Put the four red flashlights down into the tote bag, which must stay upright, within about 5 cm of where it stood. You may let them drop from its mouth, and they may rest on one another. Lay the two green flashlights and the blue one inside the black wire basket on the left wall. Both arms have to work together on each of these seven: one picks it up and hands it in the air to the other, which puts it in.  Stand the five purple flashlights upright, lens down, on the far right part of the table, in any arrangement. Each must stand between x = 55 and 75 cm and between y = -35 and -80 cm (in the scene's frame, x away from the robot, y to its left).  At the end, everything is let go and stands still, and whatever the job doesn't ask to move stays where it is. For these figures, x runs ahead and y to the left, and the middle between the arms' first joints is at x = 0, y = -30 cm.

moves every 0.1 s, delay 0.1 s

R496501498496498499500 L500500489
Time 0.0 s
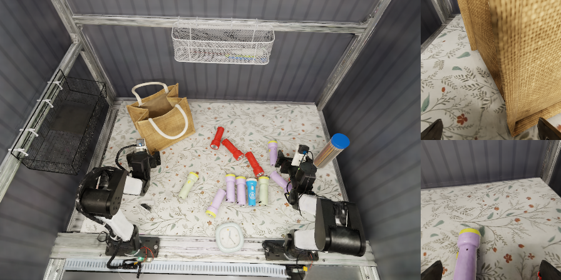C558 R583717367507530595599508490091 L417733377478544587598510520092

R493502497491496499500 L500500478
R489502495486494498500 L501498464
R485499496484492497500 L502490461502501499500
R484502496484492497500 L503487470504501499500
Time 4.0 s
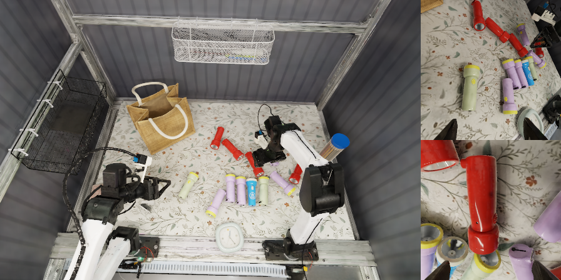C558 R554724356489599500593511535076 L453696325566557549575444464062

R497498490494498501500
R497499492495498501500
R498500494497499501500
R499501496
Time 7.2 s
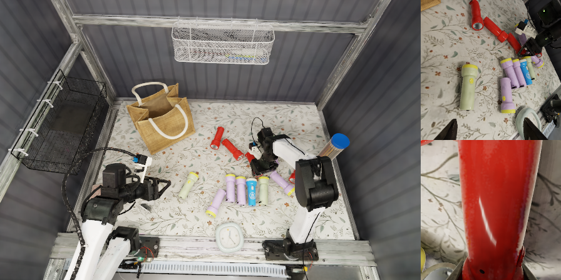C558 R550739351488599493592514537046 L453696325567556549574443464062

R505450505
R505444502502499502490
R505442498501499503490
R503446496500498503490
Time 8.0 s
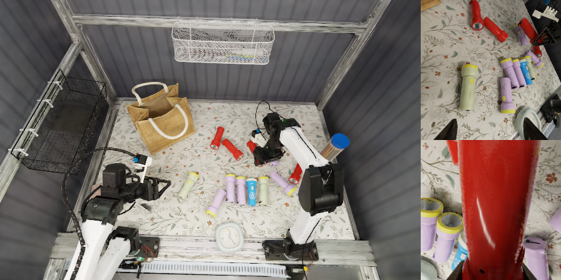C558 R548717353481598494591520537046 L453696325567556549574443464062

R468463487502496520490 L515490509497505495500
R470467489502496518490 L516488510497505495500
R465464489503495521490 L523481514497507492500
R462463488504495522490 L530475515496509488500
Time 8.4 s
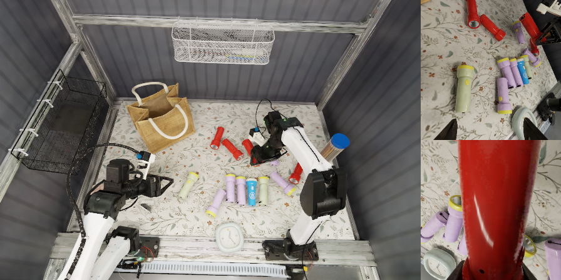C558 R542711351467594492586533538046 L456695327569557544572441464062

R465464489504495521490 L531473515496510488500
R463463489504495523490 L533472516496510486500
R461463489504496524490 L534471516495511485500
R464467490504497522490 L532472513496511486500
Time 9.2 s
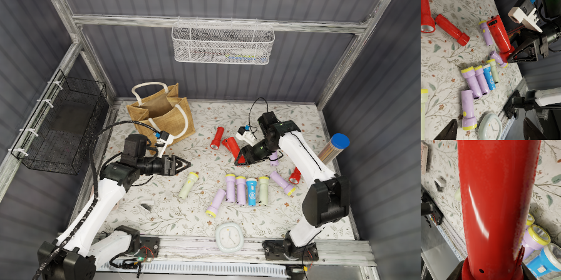C558 R522700345437577490567560544046 L474683337586546524552423462062

R459461490504496527490 L529471516494512485500
R465463491504497524490 L525474513495511487500
R465462492505496524490 L515478514495510488500
R468463493505497523490 L507480514496509490500
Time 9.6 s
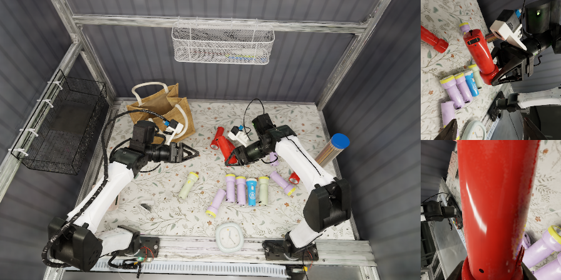C558 R512695342424564489554571545046 L482677344592537514540416463062

R469463493505497522490 L503482516496509491500
R474466494505497520490 L500487513496507493500
R479467496506497518490 L497492508497507494500
R483469496506497516490 L495495505497506495500
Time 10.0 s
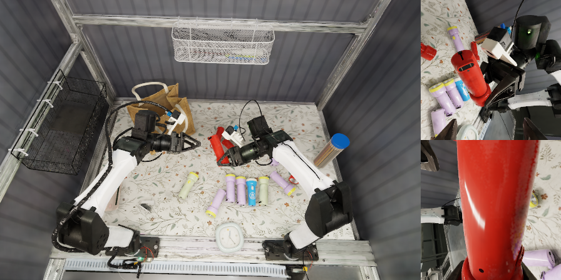C558 R504691341416553488543578546046 L484672350595531508532413463062

R485470496506497514490 L494496505498505496500
R487471496506497513490 L495496504498505497500
R488472496506498512490 L496497503498505497500
R489474495506498512490 L496497504498505497500
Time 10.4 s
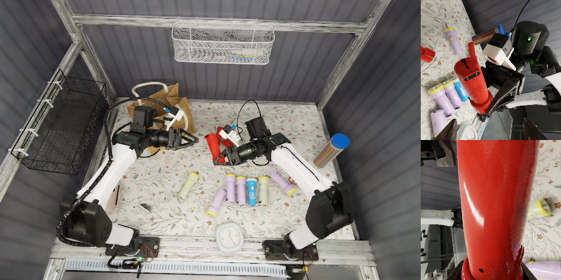C558 R500688340412546488537581546046 L482671353595529506529412463062

R489474495506497511490 L496499504497504497500
R491474496507497511490 L496499503497504497500
R493475497507497510490 L498500500498504497500
R495477497507497508490 L499499498498504497500
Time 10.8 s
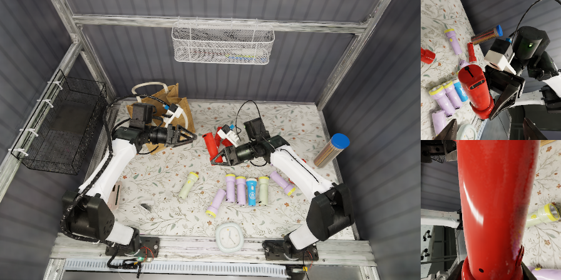C558 R498687340410542488533583546046 L481670355596528505528411464062

R497478496507497507490 L500500497498503498500
R497478496507497507490 L500499498498503498500
R497479496507498507490 L500500498498503498500
R497479496507498507490 L500499499498502498500
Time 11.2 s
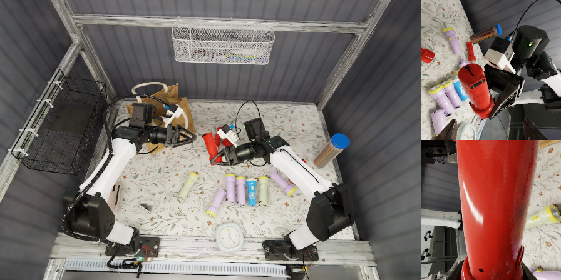C558 R498687340410541488532583546046 L481670355596528504527411464062

R498481497506498506490 L500501499498502498500
R499488498504498504490
R499496500
hold
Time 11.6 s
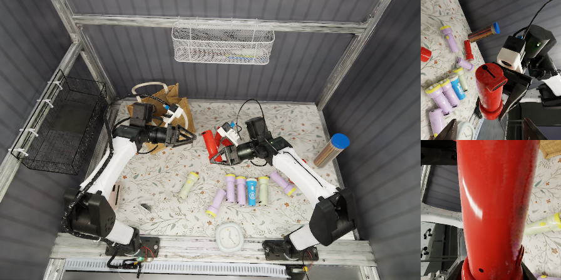C558 R497682339408537489526582551046 L481670355596526501525410465062

hold
hold
hold
hold
hold
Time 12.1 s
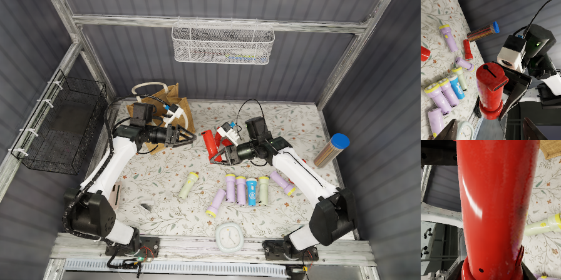C558 R497681339408537488526582552046 L481670354597526501525410465062

hold
hold
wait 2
L508502501
L517504501499501500500
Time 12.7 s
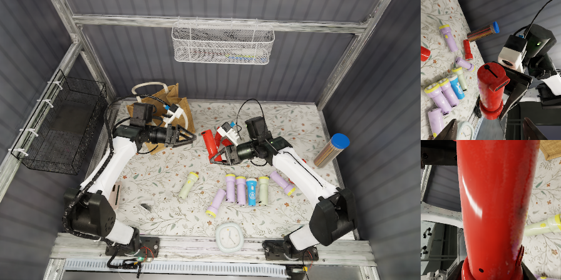C558 R497681339408536489526581552046 L481670354597526501525410465062

L529507503498502501500
R500502501 L539513503496502501500
L538516505496501502500
R500502501 L533514506497499502500
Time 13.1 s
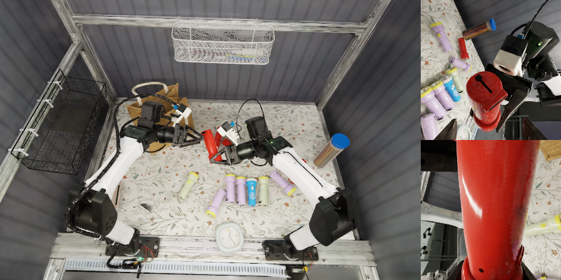C558 R497681339408536489526581552046 L489671354597525496522409464062

R500502500 L523512507498497502500
L518510507498497502500
L511510505498497501483
L507510504498497502483
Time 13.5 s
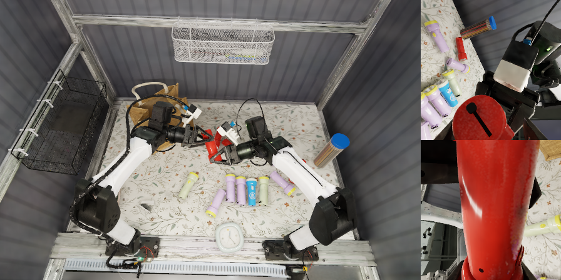C558 R497681339408536489526581552046 L496672355597525495522409465058

L504508503499497502490
L504507501
L504507501
L504507500
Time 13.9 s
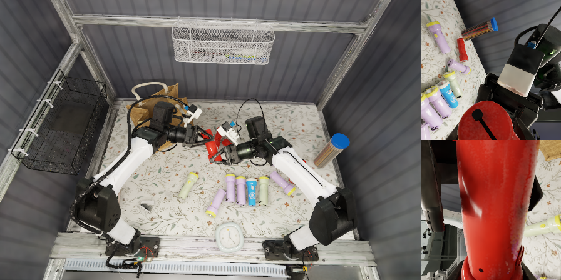C558 R497681339408536489526581552046 L497673355597526497523409466045

L503506500499499501460
L502505500499499501460
L501500500498499500464
L501500500498499500464
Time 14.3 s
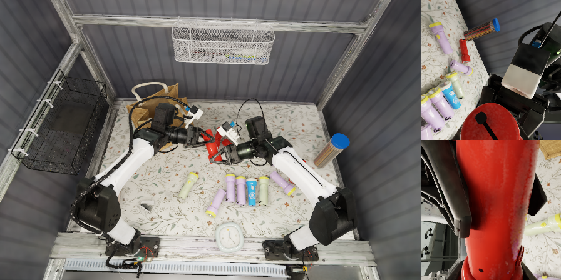C558 R497681339408537489526582551046 L497674355596527497524410465037

L501500500498499500464
R500501501501500500520
R500501501501500500520
R500501501501500500518
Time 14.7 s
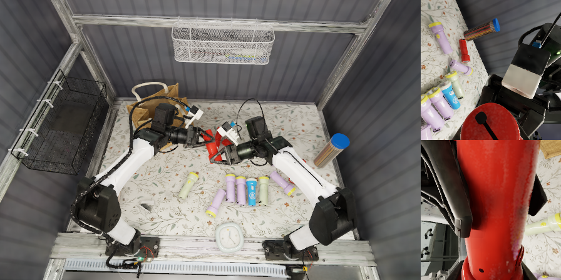C558 R497681339408537488526582551055 L498675355596527498525409467037

hold
L499498499503502499490
L499498499503502499490
R510498503 L496497499503502499490
R520496505499501498500 L493496499503502499490
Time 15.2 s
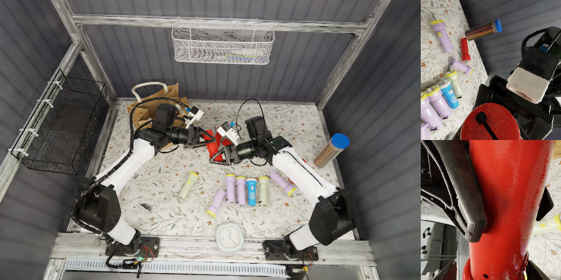C558 R497681339408537489526581553064 L498675355596528498526408469037

R529498509500500494500 L484491498503501500490
R535501514500500490500 L476485497503500501490
R530513513499499485500 L467474495505499503490
R525525509498498481500 L464462492508498503490
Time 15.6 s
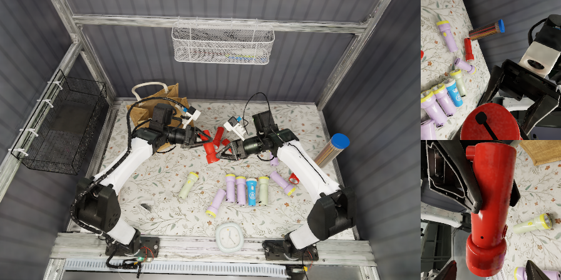C558 R504679344409542492531577555064 L494676357595530500528409469037

R520529505497498481500 L467458488509499503490
R519528506498499480500 L467459484509499504490
R519527509499500480500 L467462484508499505490
R519526512500500480500 L464464485507498507490
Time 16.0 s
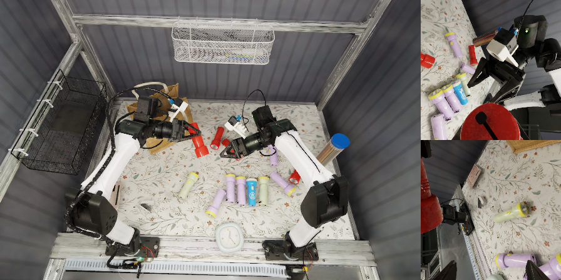C558 R508687348418557490542571557064 L484665357594533506533413463037

R516520507499501485500 L474474486505498505490
R517521507499501484508 L474476486505498506490
R517522509499501483508 L471477487505497507490
R517523513499501481505 L467472490507496508490
